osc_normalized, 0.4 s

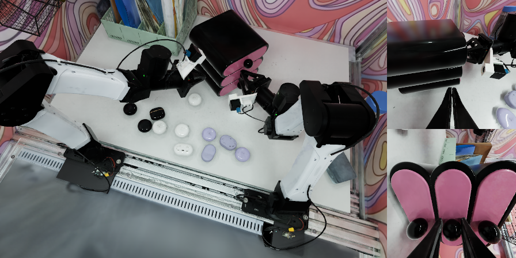R 390 -110 93, 64 76 -8, 6 5 100, 30. L 319 23 132, 60 -70 -40, -76 -65 0, 0. Camera -96 -66 696, 38 10 -92, 28 -96 0

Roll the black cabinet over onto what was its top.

[-0.033, -0.038, 0.000, 0.000, 0.000, 0.000, 0.53, 0.000, 0.000, 0.000, 0.000, 0.000, 0.000, 1.00]
